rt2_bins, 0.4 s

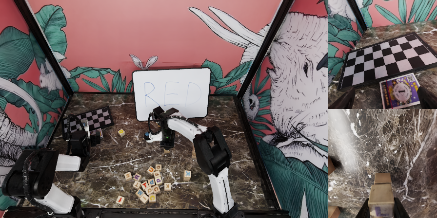R 322 -77 62, -1 -1 -100, 100 -8 -1, 29. L 380 351 85, 87 31 -40, 23 -95 -23, 93. Camera -120 -50 893, 64 -1 -77, 1 -100 2

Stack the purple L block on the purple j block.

0 128 128 128 129 128 128 130 128 128 128 128 128 128 0
